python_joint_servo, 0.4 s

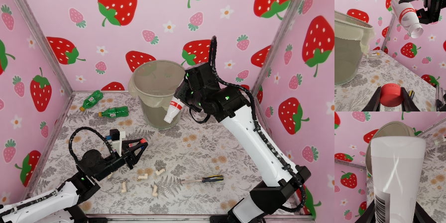R joints 34 88 110 -59 10 57, 352 -102 380, 74 29 -60, -19 -77 -60, 50. L joints -42 56 19 38 12 -21, 232 54 243, 60 -80 3, -76 -55 35, 29. Camera -146 -43 875, 64 0 -76, -1 -100 -1
right.servo_j([0.598, 1.539, 1.913, -1.035, 0.182, 0.999])
right.gripper.move(0.050)
left.servo_j([-0.727, 0.972, 0.328, 0.667, 0.202, -0.361])
left.gripper.move(0.029)

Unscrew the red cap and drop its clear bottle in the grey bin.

right.servo_j([0.491, 1.667, 2.007, -0.482, 0.068, 0.540])
right.gripper.move(0.038)
left.servo_j([-0.742, 0.980, 0.330, 0.699, 0.169, -0.361])
left.gripper.move(0.017)
